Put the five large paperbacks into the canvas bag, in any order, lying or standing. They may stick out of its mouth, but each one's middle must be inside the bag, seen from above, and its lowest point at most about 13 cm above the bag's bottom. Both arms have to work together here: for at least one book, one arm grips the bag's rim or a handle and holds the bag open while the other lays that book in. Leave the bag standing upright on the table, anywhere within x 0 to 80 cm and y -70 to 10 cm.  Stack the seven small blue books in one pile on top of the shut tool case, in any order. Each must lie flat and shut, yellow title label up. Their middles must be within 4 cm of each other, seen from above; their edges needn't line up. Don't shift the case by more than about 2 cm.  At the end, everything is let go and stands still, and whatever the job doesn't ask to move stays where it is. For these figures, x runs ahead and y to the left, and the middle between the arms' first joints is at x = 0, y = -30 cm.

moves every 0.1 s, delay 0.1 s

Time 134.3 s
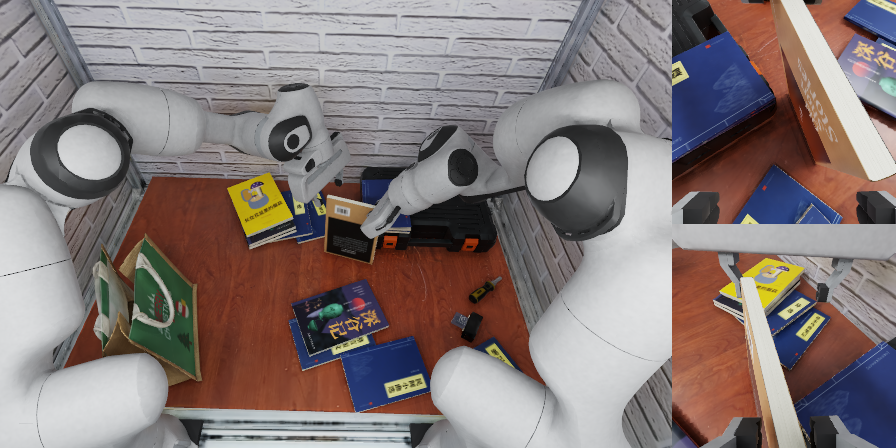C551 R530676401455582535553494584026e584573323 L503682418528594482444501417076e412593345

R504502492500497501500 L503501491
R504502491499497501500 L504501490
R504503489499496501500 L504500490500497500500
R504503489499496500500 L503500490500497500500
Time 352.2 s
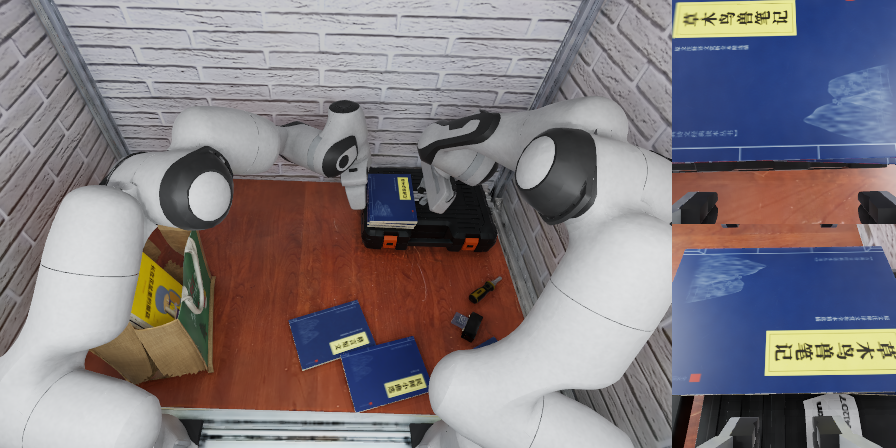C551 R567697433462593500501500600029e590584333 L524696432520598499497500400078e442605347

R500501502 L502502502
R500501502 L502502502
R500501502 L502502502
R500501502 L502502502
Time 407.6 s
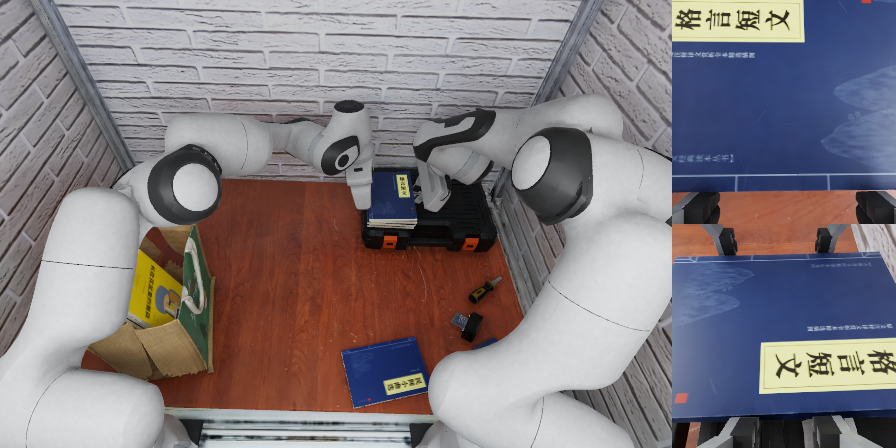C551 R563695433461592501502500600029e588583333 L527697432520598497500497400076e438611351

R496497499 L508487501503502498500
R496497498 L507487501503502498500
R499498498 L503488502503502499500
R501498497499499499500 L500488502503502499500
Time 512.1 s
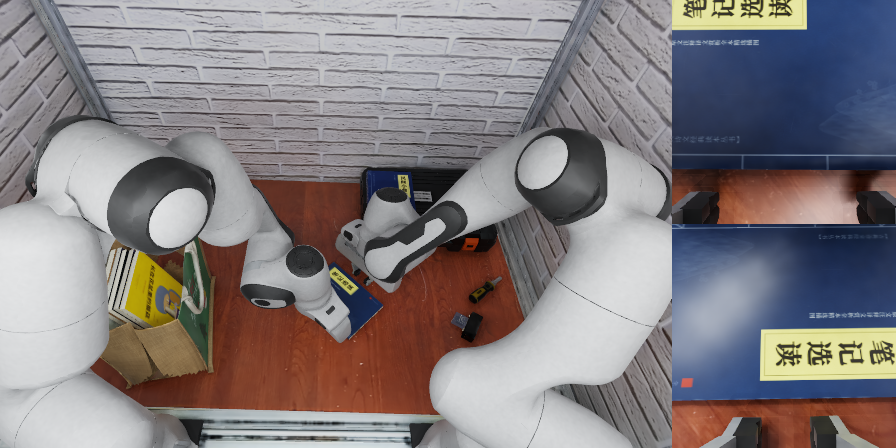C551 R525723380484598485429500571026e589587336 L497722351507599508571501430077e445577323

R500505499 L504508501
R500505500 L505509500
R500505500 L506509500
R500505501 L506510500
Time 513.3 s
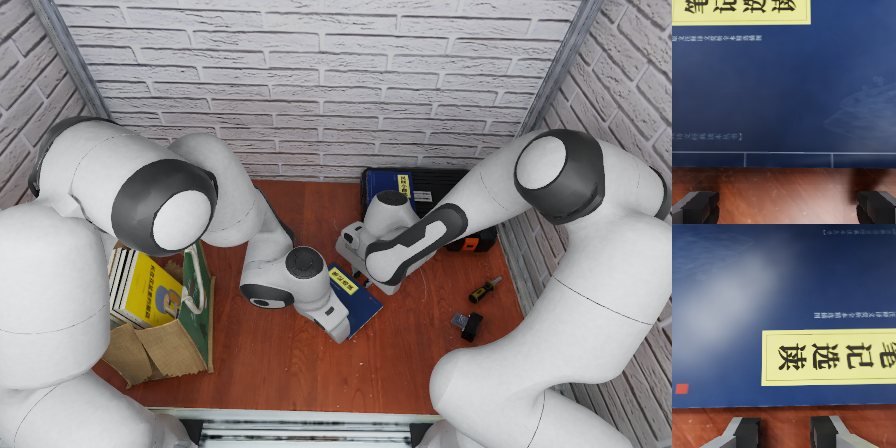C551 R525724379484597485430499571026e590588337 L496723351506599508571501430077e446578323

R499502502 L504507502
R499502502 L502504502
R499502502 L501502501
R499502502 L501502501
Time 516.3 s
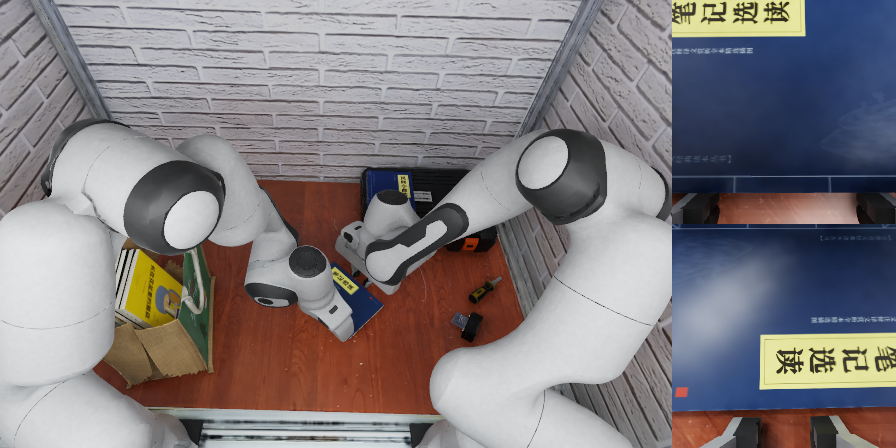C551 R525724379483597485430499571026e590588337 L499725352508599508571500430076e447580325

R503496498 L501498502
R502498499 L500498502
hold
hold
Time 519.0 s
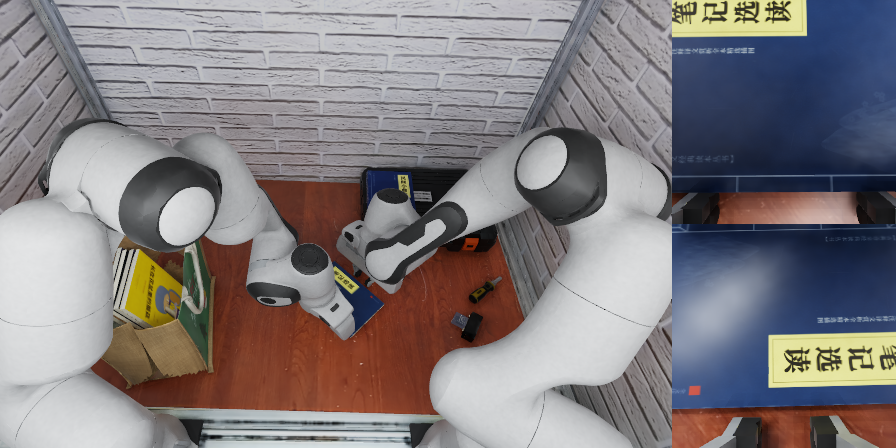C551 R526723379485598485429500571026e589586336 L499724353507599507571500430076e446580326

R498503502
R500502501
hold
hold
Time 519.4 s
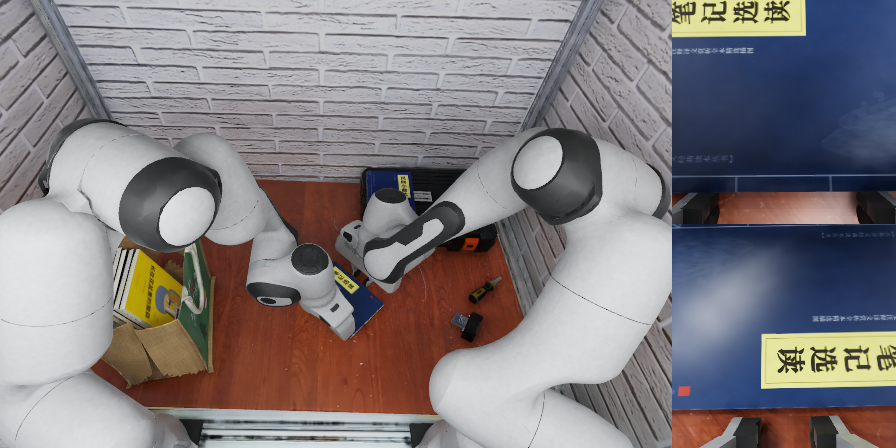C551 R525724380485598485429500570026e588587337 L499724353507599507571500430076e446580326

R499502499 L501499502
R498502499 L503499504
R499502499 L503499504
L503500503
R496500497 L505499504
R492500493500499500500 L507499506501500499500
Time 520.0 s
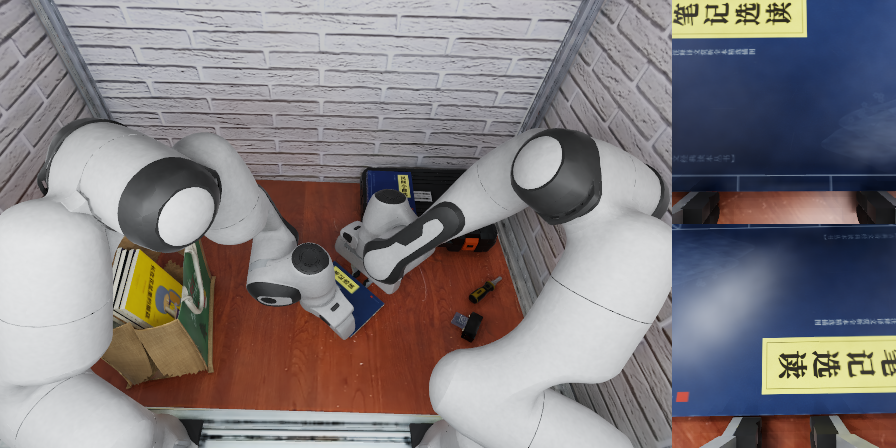C551 R525724380485598484429501570026e588588337 L499724353507599508571500430076e446579325

R490499491 L509497509
R488499488 L512496511502500498500
R485498486499498501500 L514494513502500497500
R483497483 L517492516503500497500
R483497483 L517492516503500497500
R483497483 L517492516503500497500
R483493483498498502500 L516489516503500496500
R483489483497498503500 L516485516504500495500
R478484485495504504500 L508480521505505494500
R473479487495509506500 L500475526505510494500
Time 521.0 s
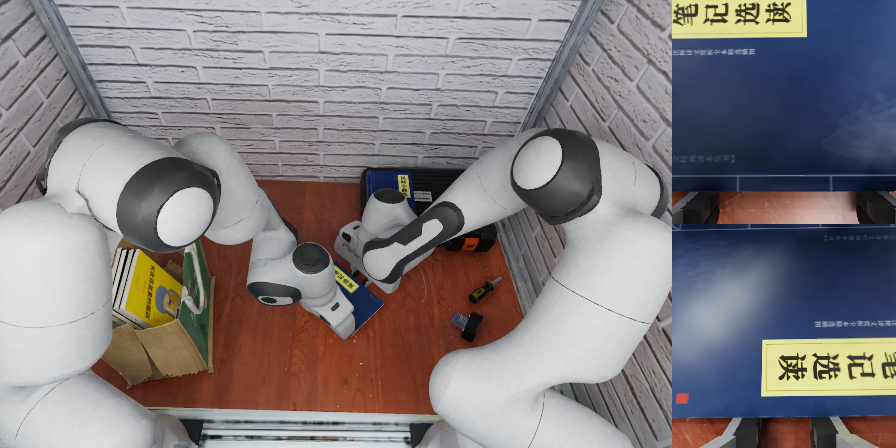C551 R524724380485598484429501570026e589588337 L499724354506599508571501430076e445579325

R470471488494511507500 L496466529505513493500
R469464489494511507500 L495459528505513492500
R472457487494507506500 L501452523505509491500
R476453485495504506500 L508447517505506492500
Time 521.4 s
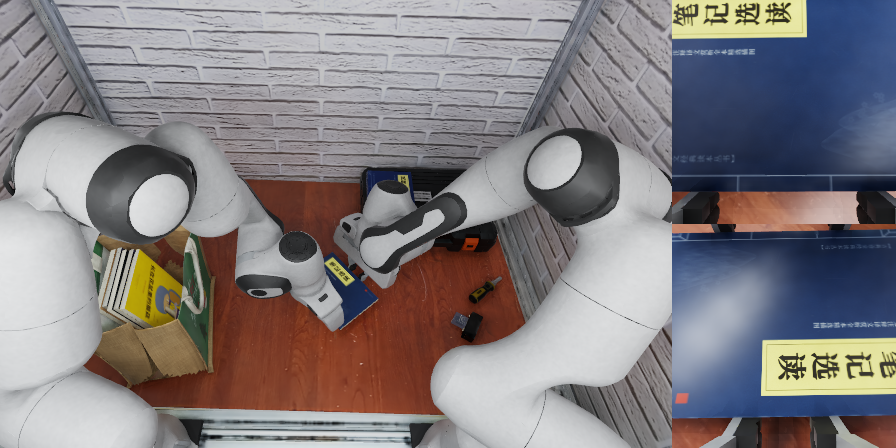C551 R521717382478596482436500577026e592586335 L493718358509599509564501423076e439575324

R480455482495502505500 L513448513505504492500
R483459481495500505500 L517450510505503492500
R484468479495500505500 L518460508505502492500
R484476479495499506500 L518469507505502492500
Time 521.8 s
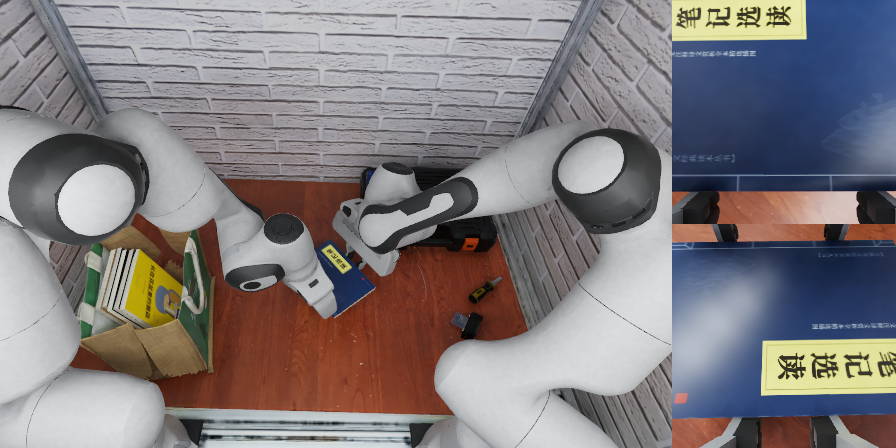C551 R519706383474594479438500579026e596583330 L491706360512599510562500422076e430569317

R484485479496499504500 L519478507505502493500
R485491479497499503500 L520484507504502494500
R486494480497499503500 L520488507503502494500
R486495480497499502500 L520489507502502493500
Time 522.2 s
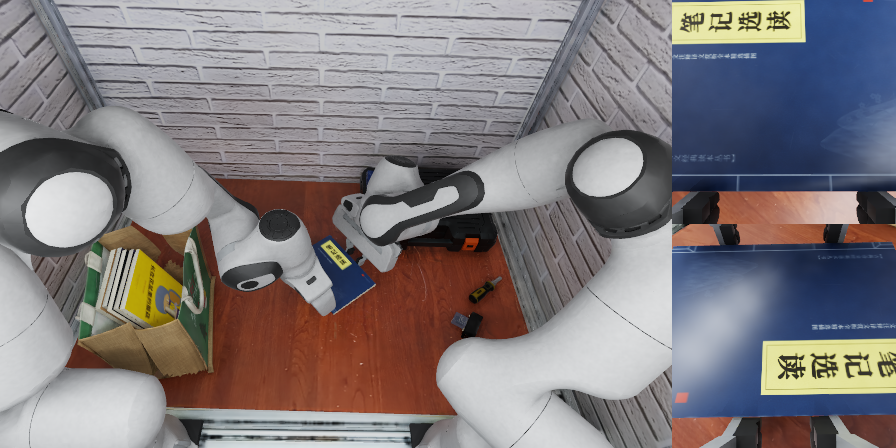C551 R519702383472593477438500579026e598582328 L491702360513598513562502422076e428566313

R486495480497499502500 L521489508502502493500
R486495481498499502500 L520489508503502493500
R486495481498499503500 L520489509503502494500
R486495481498499503500 L520489509503502494500
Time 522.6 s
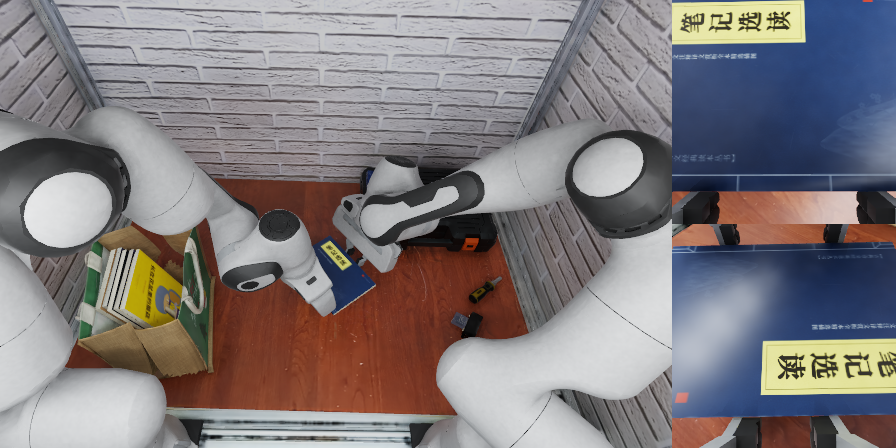C551 R519702382472593477438501579026e598582328 L491702360513598512562501422076e428566313

R487491483498500503500 L522486512503502493500
R488488485498501503500 L524482515503503493500
R493479491498503503500 L528473523503506493500
R498471497498505502500 L531464530503508493500
R502462504498507502500 L535456537503509494500
R505457510499507501500 L538450542503510494500
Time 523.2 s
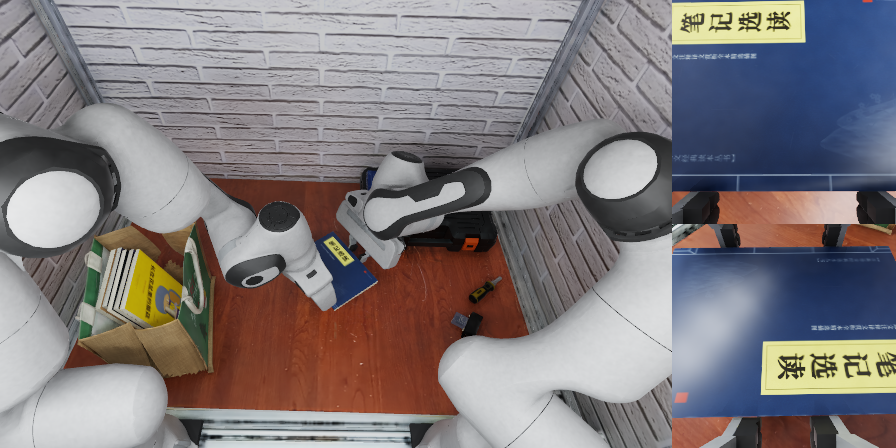C551 R521699384469592477441501581026e600582326 L492698363515598511559500419076e426565312

R507455513500508500500 L540448544503511494500
R508455514500508500500 L541447544503511494500
R508459515499509499500 L542451545503512493500
R509464516499510499500 L543456545502513493500
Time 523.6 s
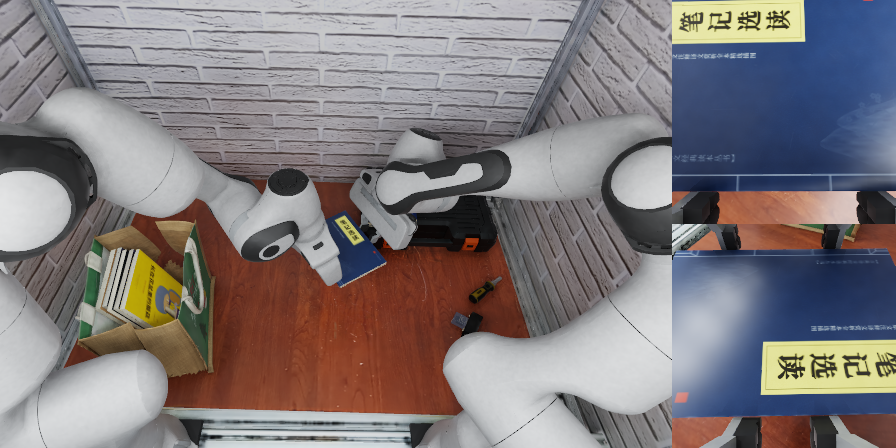C551 R527687392466592480449500586026e603578320 L496687373515598511551502414076e423564310

R503474510499508499500 L539467536501510493500
R504480511499509499500 L541475538499510492500
R506483514499510499500 L543482541498511491500
R503486511498509499500 L541488537497510491500
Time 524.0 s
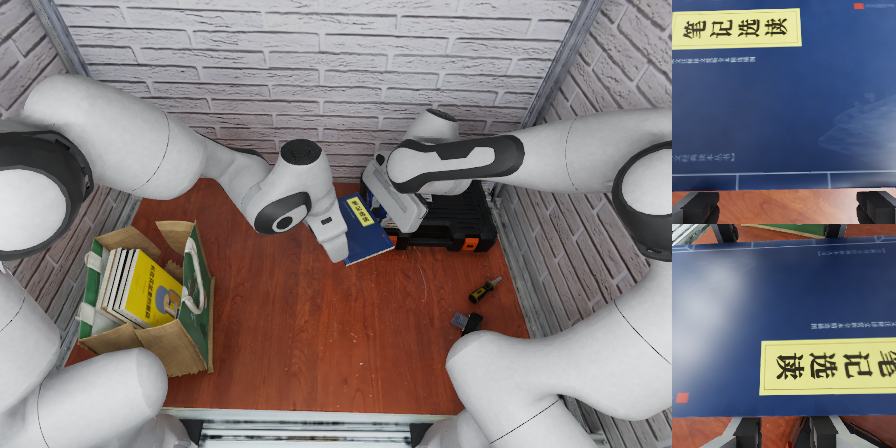C551 R532681398465592483455499589026e604577317 L500679381514598512544505410076e422564310

R505489515498511500500 L544493542497511491500
R506491519498512500500 L545499546498513492500
R502493516498511500500 L542501542498512492500
R502494520498511500500 L543504545498512493500
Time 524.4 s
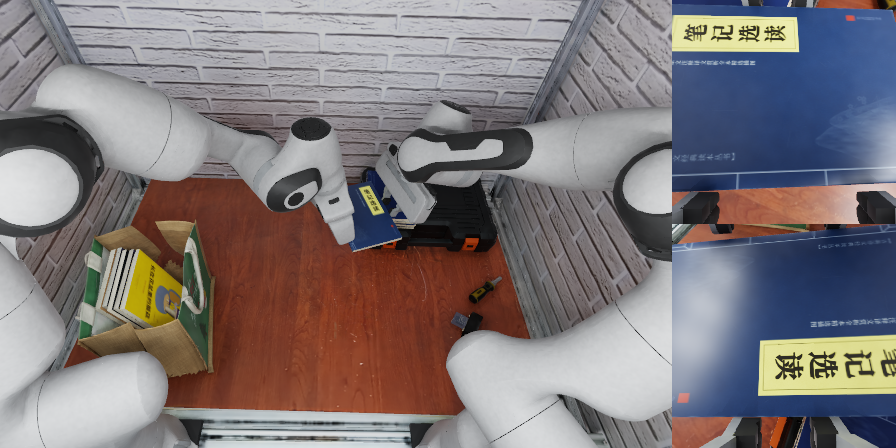C551 R540678406464592487464500593026e605577317 L507675392516598509534503406077e421569319

R501494523498512501500 L543505548499512493500
R497494520499511501500 L540505543499510494500
R497493523499511502500 L541506545499511494500
R498493525498512502500 L543507548500512494500
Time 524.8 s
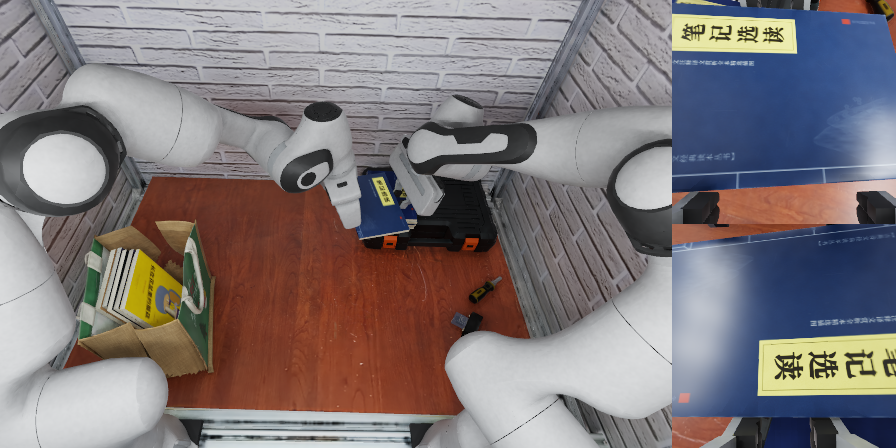C551 R546678412465593490472500596026e605578318 L512674400518598506526502403077e421575328

R494494523498511503500 L540507543500510494500
R494494526498512504500 L541508546500510494500
R494494528499512505500 L542509548500511495500
R491494525499511505500 L539509543500510495500
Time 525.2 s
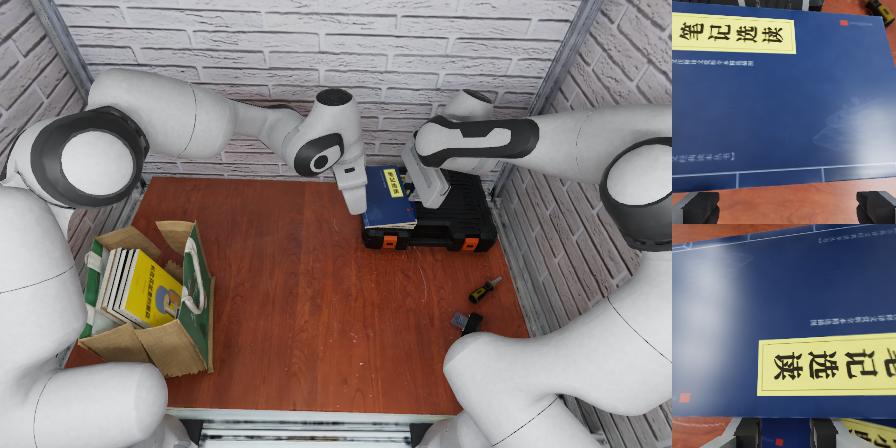C551 R554678419466594494482500598026e605579320 L518674411519598504515501401077e424583337

R490494526499511505500 L540510542500509495500
R488494525499510505500 L538511538500508495500
R486493524499509505500 L536511535500508495500
R483493522499508505500 L534511532500507495500
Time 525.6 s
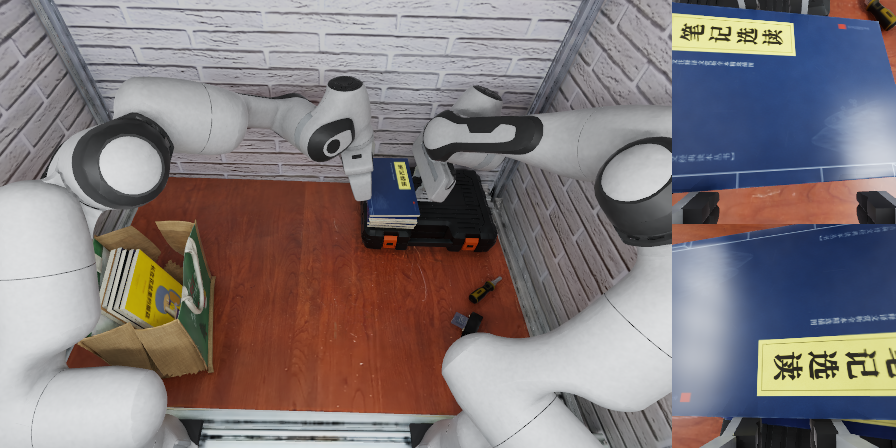C551 R560679425465594496491500600026e606582322 L524674421519598502506501400077e428591343

R478492516500506505500 L529511524500504495500
R476493515500505505500 L527513521501503495500
R474494513500505504500 L526514518501503496500
R474494513500504504500 L525514517501504496500
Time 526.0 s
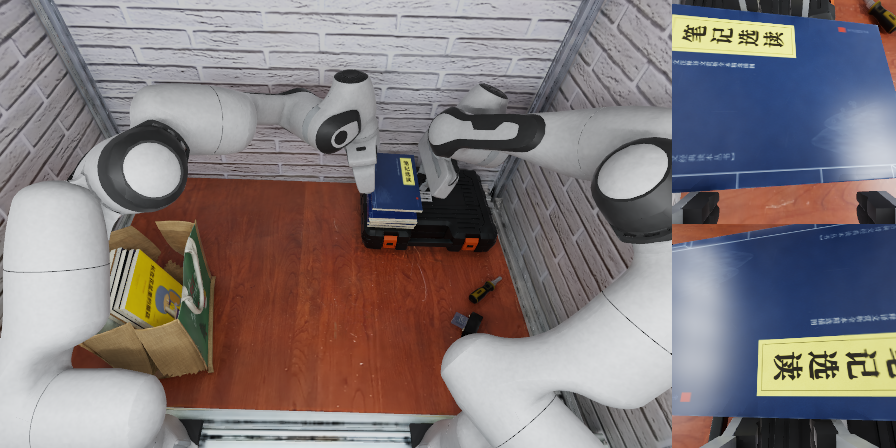C551 R563679429465593498496501600026e606583324 L527674426520598500501500400077e432597346

R474494513500504504500 L525515516501503496500
R474494512501504504500 L525515515501503496500
R472496511501503504500 L523517512501502495500
R470499509501502504500 L522519510500502496500
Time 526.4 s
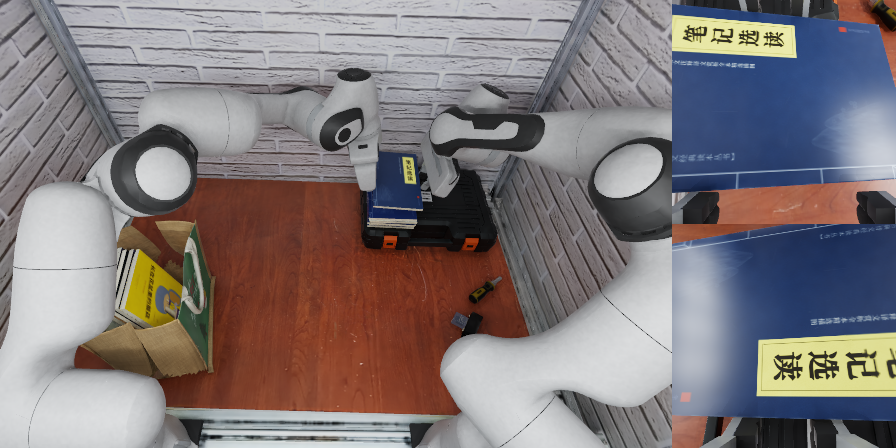C551 R564680431465594498499501600026e606584325 L528675429519598500499500400077e434600347

R469498508501502504500 L520518508500501496500
R468496508501502504500 L520516508501501496500
R468493508502501504500 L520514508501501495500
R468492508502501504500 L519512507501501495500
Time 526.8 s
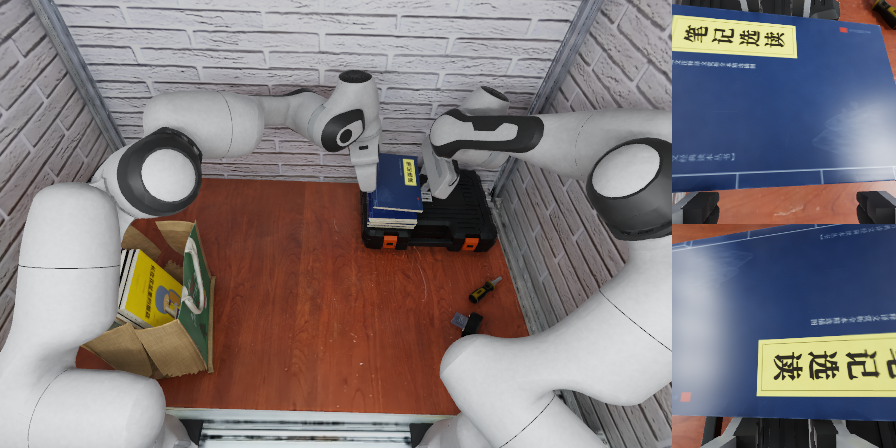C551 R565682431464593498500502600026e607585325 L529677429519598499498499400077e435602348

R468491508502501504500 L519512507501501495500
R468491508502501504500 L520512507501501495500
R468491508502501504500 L520512507501501495500
R468491508502501504500 L520512507501500495500
R468491508502501504500 L520512506501500495500
R468495509502501504500 L519517507501500495500
R468498510502501504500 L519522508501500495500
R467506512502501503500 L519532510501500495500
R467513514503501503500 L518540512502500495500
R467515514503501503500 L519543513502501495500
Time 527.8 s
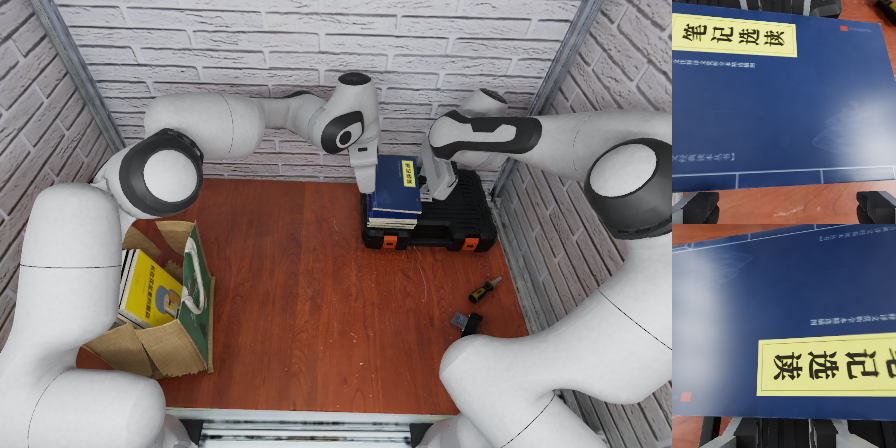C551 R564684431464593497500503600026e607586327 L528679430519598499498499400077e435603348

R468514514503501504500 L520542513502501494500
R469509512502501504500 L521535511502501494500
R470504511502501504500 L523528510503500494500
R470498510503501503500 L523520509503500494500
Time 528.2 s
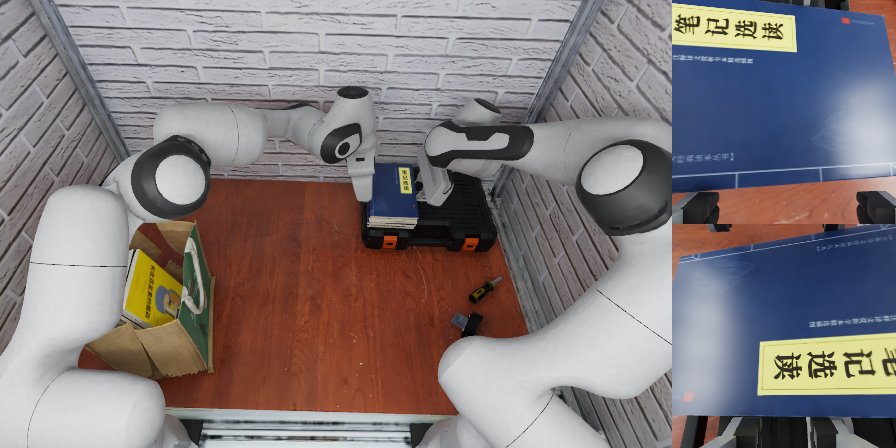C551 R564690432464593497500503600026e607590330 L527688431518598497498498400077e435607350

R470495510503501503500 L523514509503500494500
R478494508503501502500 L516509508503500495500
R485495506503501502500 L510508508503500495500
R490496505503502502500 L506507507503500496500
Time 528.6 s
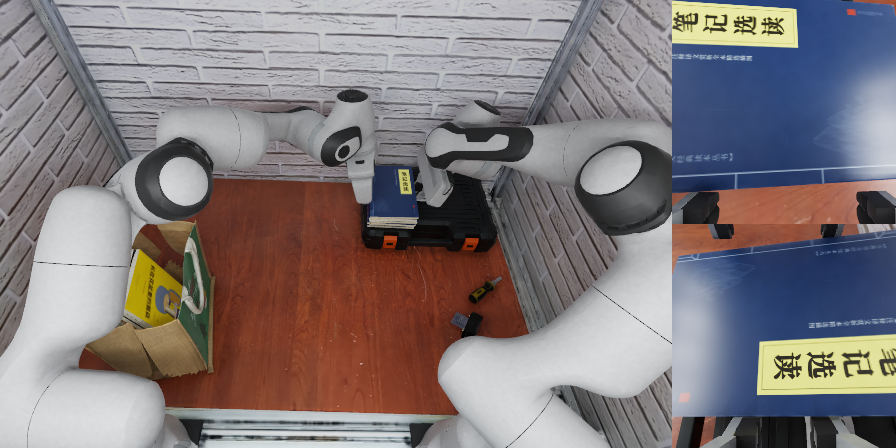C551 R564691432463593497500503600026e608591330 L527690431518598497498498400077e436609351

R491496505503502502500 L505507507503500496500
R495496504503502502500 L502507507503500496500
R498496504503502501500 L499507507503499497500
R500496503503502501500 L496506507502499497500
R502496502503501501500 L493506507502499497500
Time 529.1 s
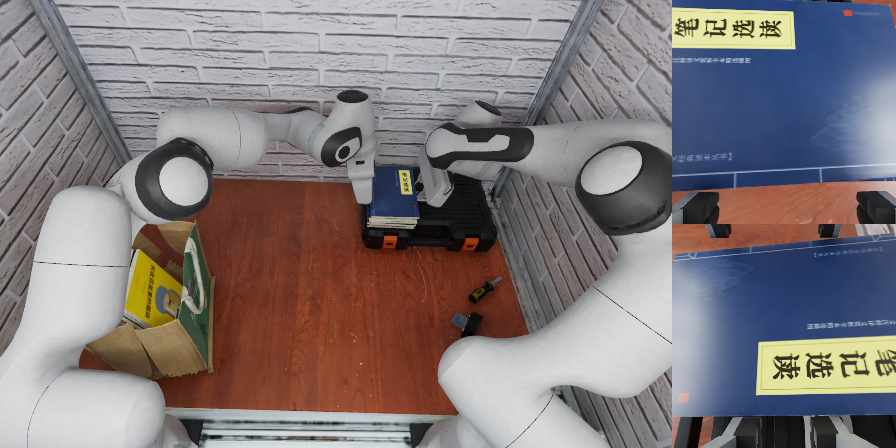C551 R564691433463593498501502600026e608591330 L528690431519598498497498400077e436609351

R504497501 L490504509502498498500
R507497499 L485504511502498498500
R508498499 L483504512502497498500
R506497499 L483504512502497498500
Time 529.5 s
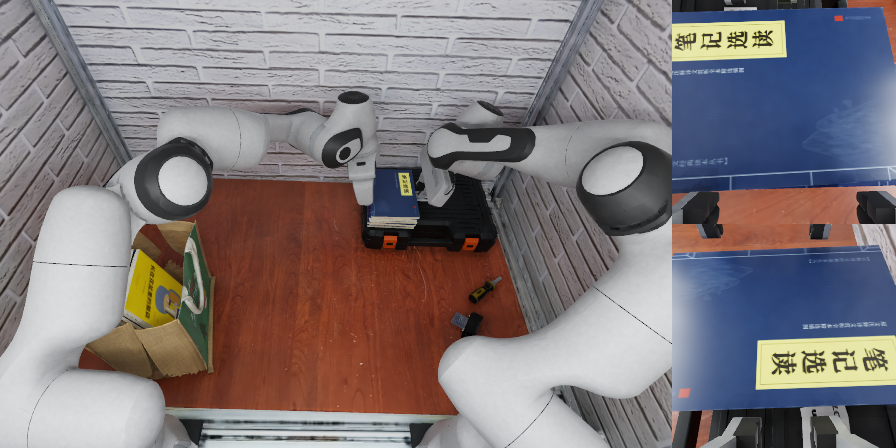C551 R566691433463593499502502600026e608591330 L528690430519598497496498400077e436609351

R503497499 L485504511503497499500
R501497499 L487503511503498499500
R500497499 L489503510503498499500
R499497499 L489503511503498499500
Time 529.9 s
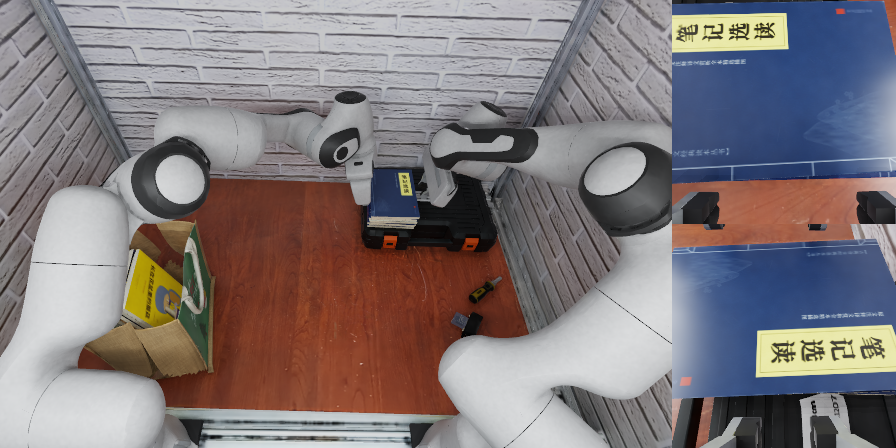C551 R567692433463593499502502600026e609591329 L527690430520598497496497400077e435608351

R499497499 L489503511503497499500
R499498498 L489503510503498499500
R499499498 L492503507
R500500498 L497502503
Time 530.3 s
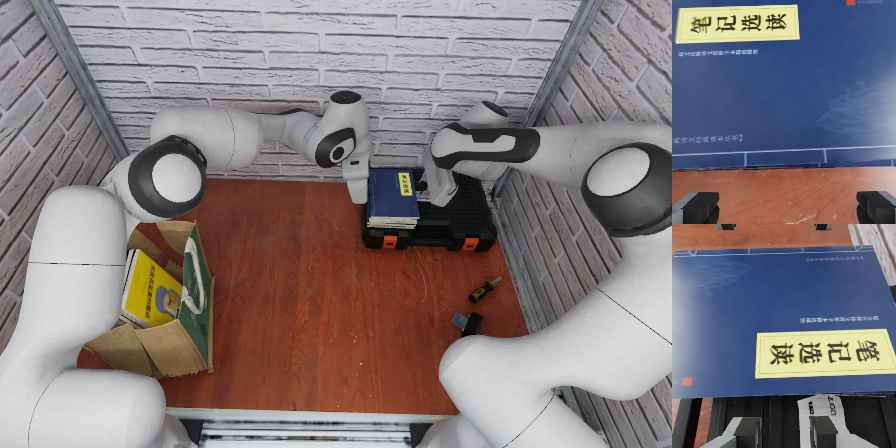C551 R567691433462593500502500600026e609591329 L525691432520598499497500400077e433608351

hold
L504501499
L504501499
L502501500
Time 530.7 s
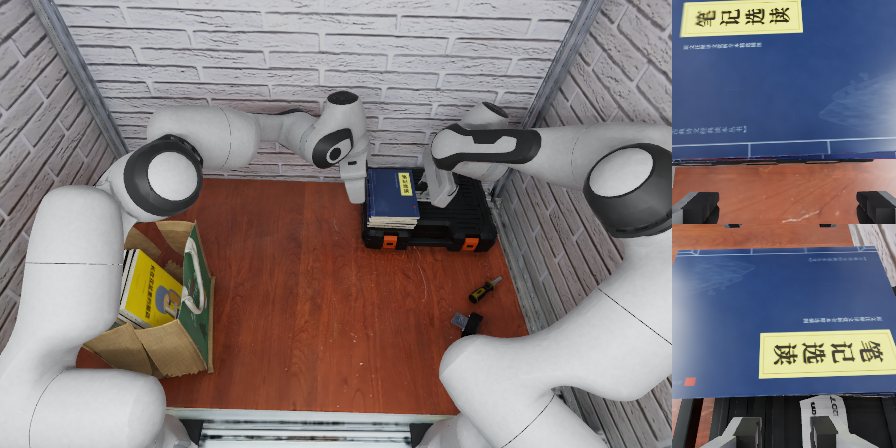C551 R567691433462593501501500600026e610591329 L524691432521598500498500400077e432608351

L501501501
L501501502
L501501502
L501501502
L501501502
L501501502
L501501502
L501501502
L500501502
L500501502
L500501502
L500501502
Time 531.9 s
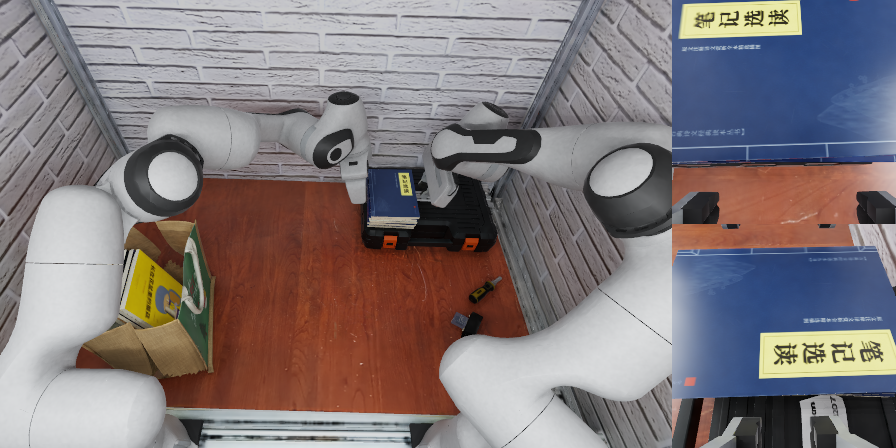C551 R567691433462593501501500600026e610591329 L524691432521598500498500400077e432608351

hold
hold
hold
hold
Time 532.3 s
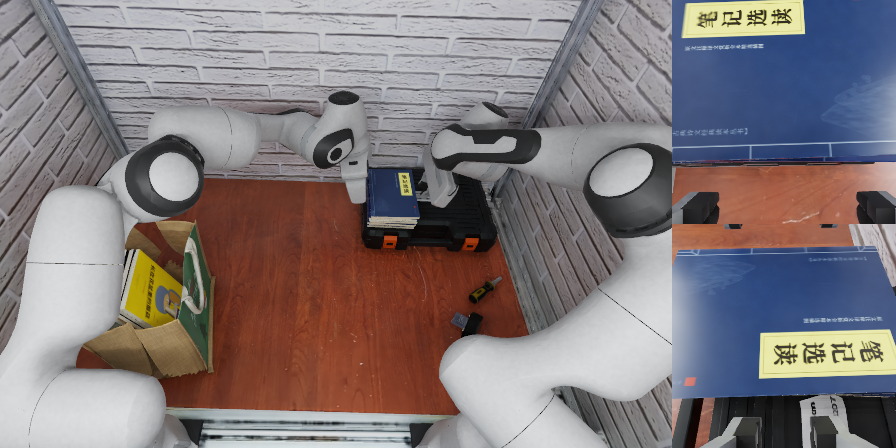C551 R567691433462593501501500600026e610591329 L524691433521598500498500400077e432608351

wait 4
R501494500 L500492499
R501489500 L500485500
R503473500 L498465499
R504458498 L497446498
R510440491498501495510 L481432483499500505500
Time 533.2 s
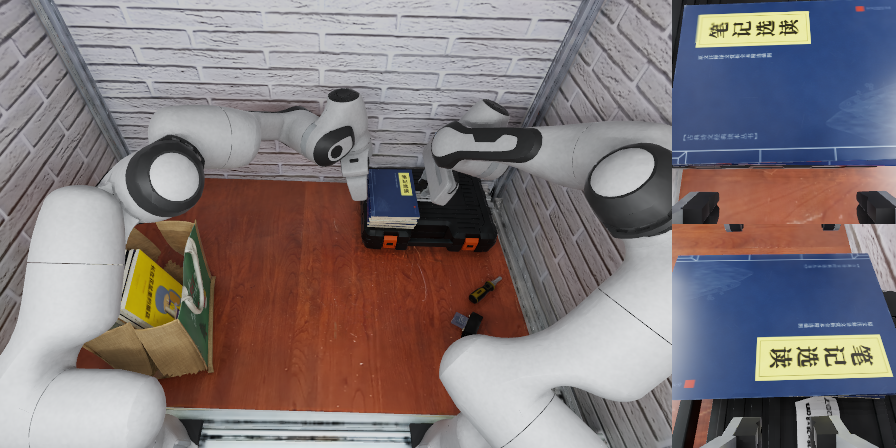C551 R567688434462592502501499600026e609589328 L525688434522598501499502400077e432607351

R514428485498502491510 L464424468498500509500
R522432473497502482531 L447433451498500513500
R528441463497502474525 L435446439497500516500
R528456459497502472528 L435463436497500517500
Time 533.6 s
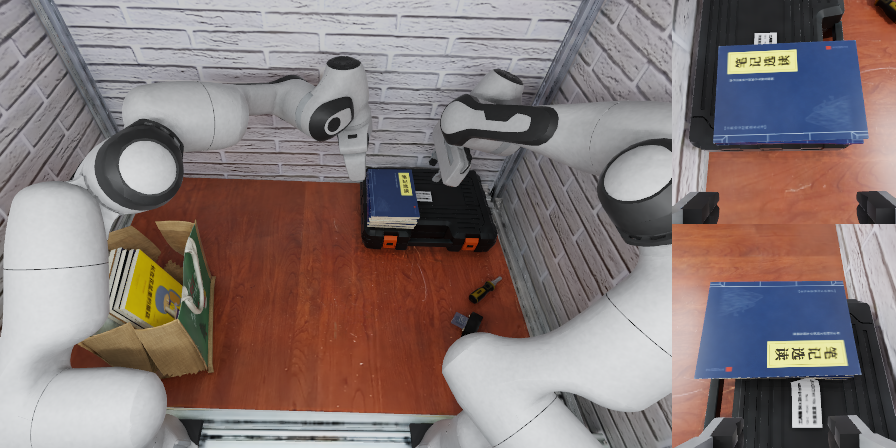C551 R572670433471596502501498600053e605581321 L520668431517599502498503400077e429597346

R526468459497502473513 L439476439497499516500
R521480465498502479513 L452487449497499513500
R516488472498501484505 L463493458497498510500
R511495480498501490505 L475498468497498506500
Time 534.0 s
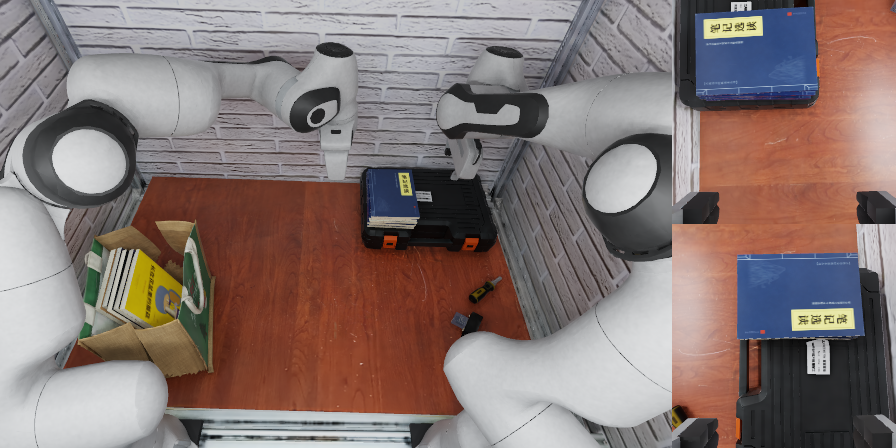C551 R578659425493600501501499600074e593569311 L507658420504600503497503400077e422582336

R507499486498501494500 L482500475497498504500
R504501490498501497500 L487501480497499503500
R503501492 L489502482497499502500
R503501493 L489501483497499502500
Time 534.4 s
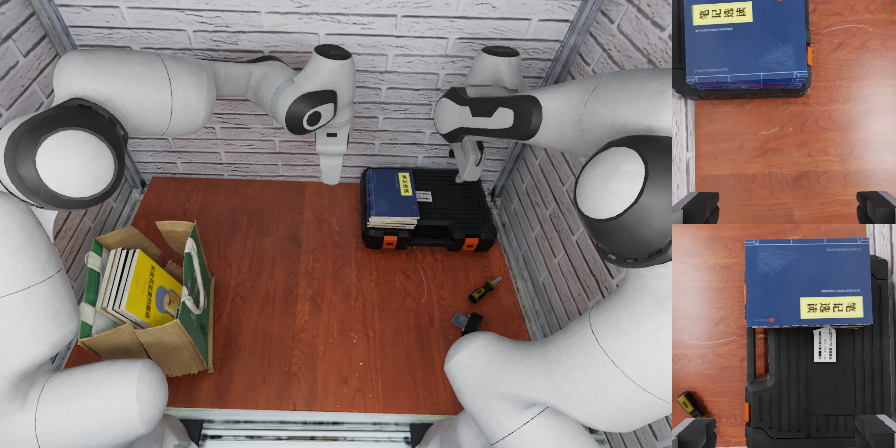C551 R579658422499600501501499600075e590567309 L504658417502600503497503400077e421579332

R502500494 L489501483497498502500
R501499496 L490500485498499502500
R500498497 L492500488
R499498498 L495500492
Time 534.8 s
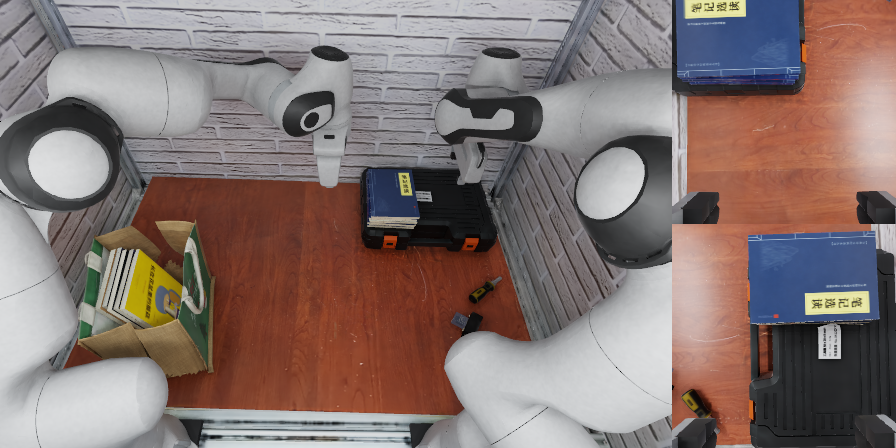C551 R580659421500600500502500600075e590567308 L502658414501600501498501400077e420577331

L499500496
hold
L502501502
L502501503
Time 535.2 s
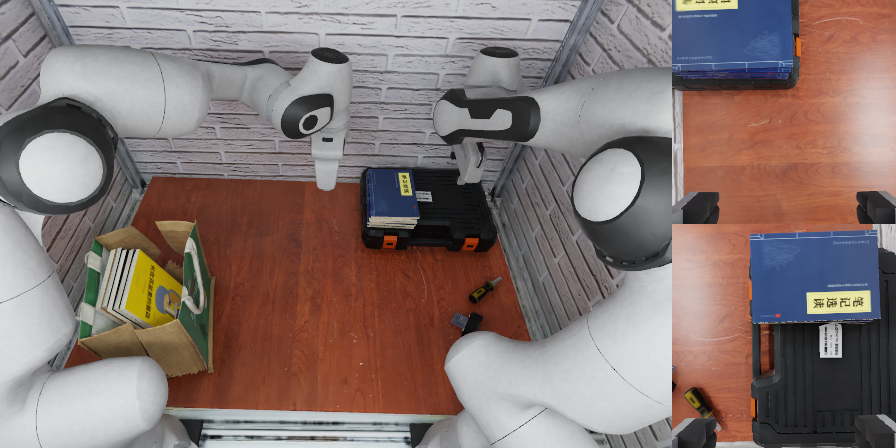C551 R580658420501600500502500600075e589566308 L501658412499600501498501400077e420575329

L502501503
L502501503
L502501503
L502501503
L502501503
L502501503
L502501503
L502501503
L502501503
L502502502
L502502501
L502502501
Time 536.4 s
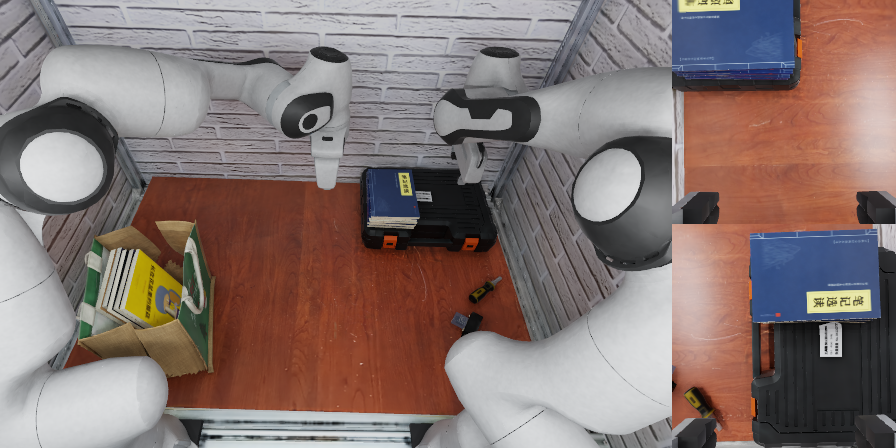C551 R580658420501600500502500600075e589566308 L501658413500600501499501400077e420576329

hold
hold
hold
hold
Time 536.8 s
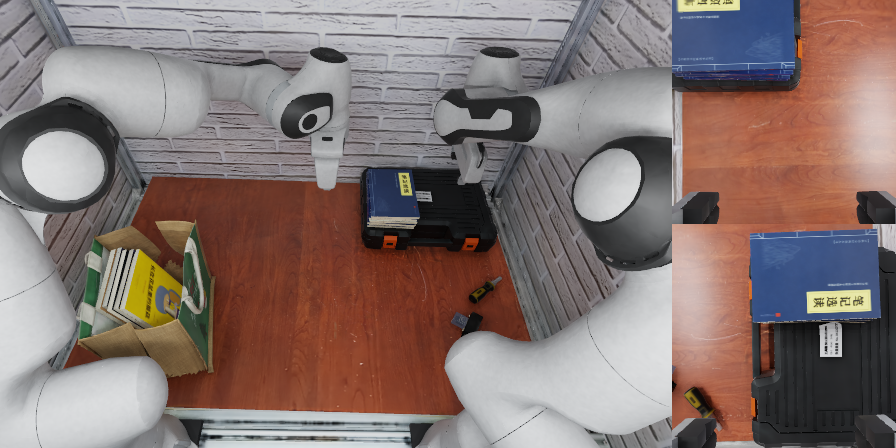C551 R580658420501600500502500600075e589566308 L501658413500600500499500400077e420576330

hold
hold
hold
hold
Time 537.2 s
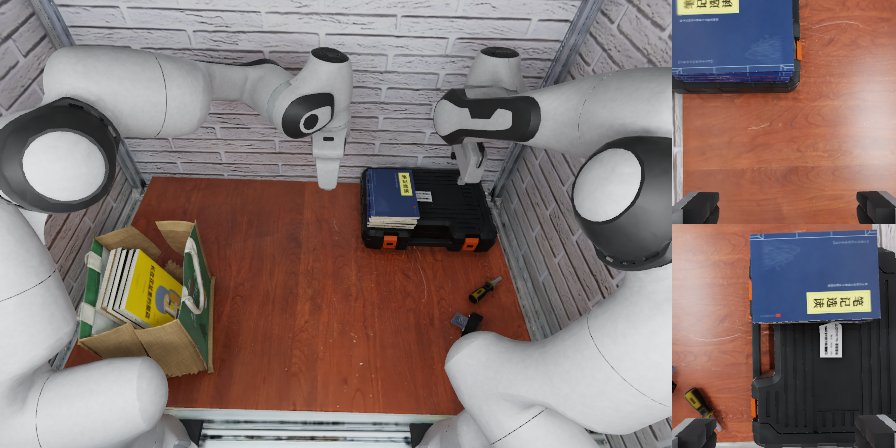C551 R580658420501600499502501600075e589566308 L502658413500600500498500400077e420576329

hold
L498493500
L498486499500499501500
L488477489499489501500
L478470478497479502500
L461473461495464504492
L446480447495453507492
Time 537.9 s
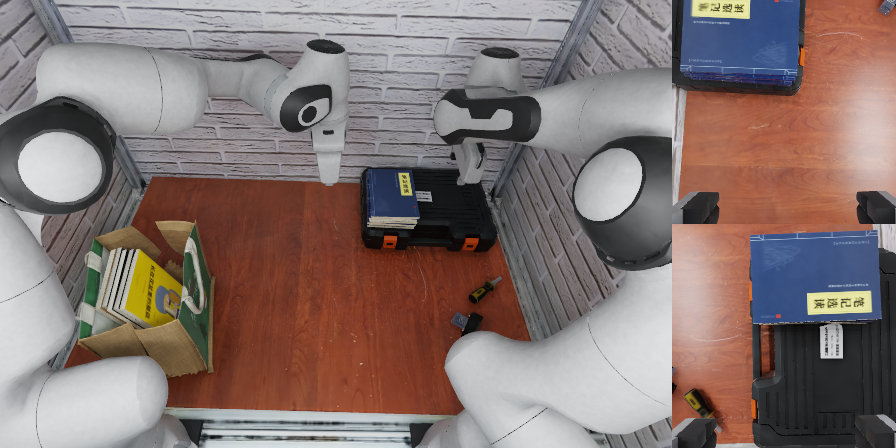C551 R580658420500600499502501600075e589566308 L501654412503600497509497400075e420574326

L431490435495446509490
L421498428495443511500
L411502428496444513492
L403505431497446514500
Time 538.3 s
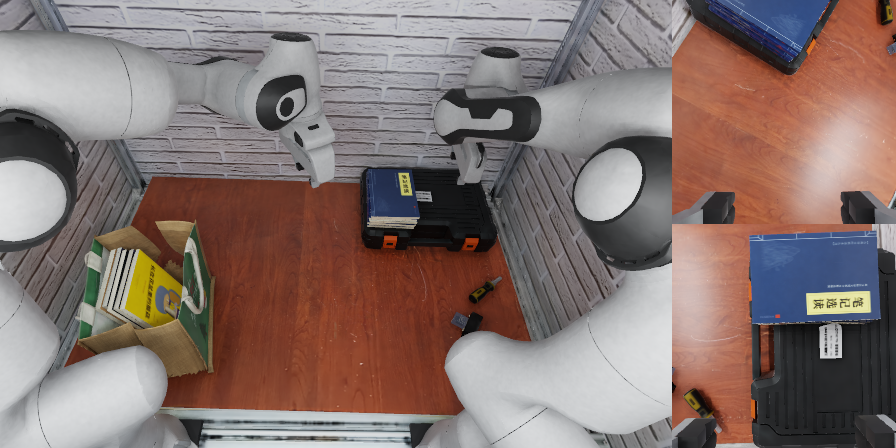C551 R580658420500600500502500600075e589566308 L487649398506599487555486418059e421564308

L397505435499452514500
L394504438499457512500
L394502440500462510495
L398502442499466508495
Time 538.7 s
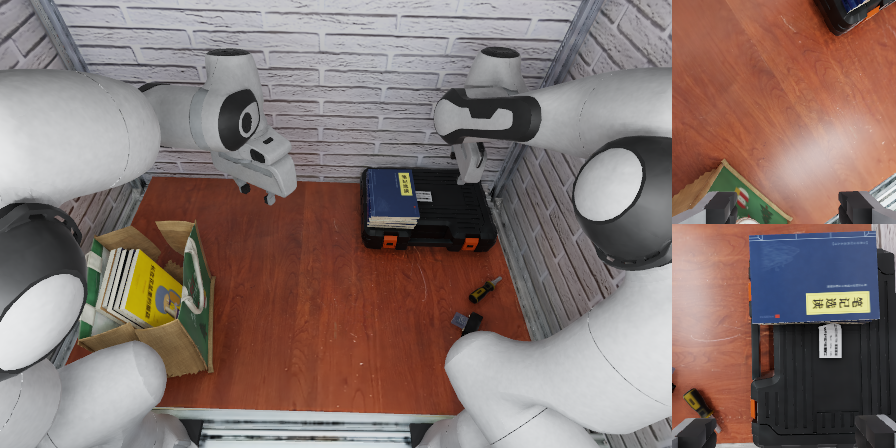C551 R580658420500600500502500600075e589566308 L464649384505599484583487446056e432558283

L402503442498468506495
L406504442498469505500
L408505443498470504500
L409505443497469504500
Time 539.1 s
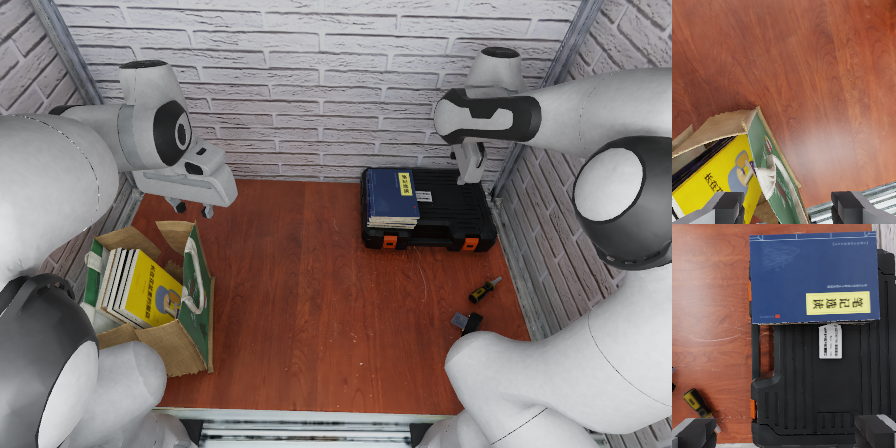C551 R580658420500600500502500600075e589566308 L431649370505598483597491477048e438560265

L408504443497469505494
L406504443496470506494
L412505445496471506500
L419506447495473506500
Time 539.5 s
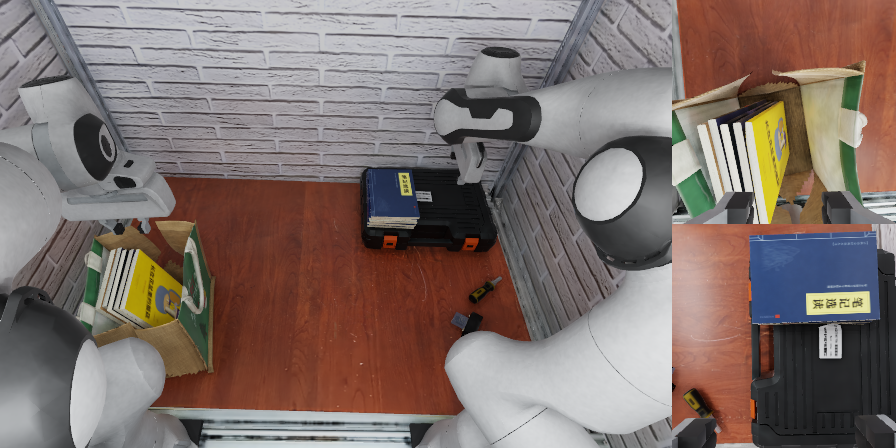C551 R580658420500600500502500600075e589566308 L408649359509598483600491502038e440562259

L440517456495478505500
L458527465495483505500
L478530476496489504500
L489530484497493504500
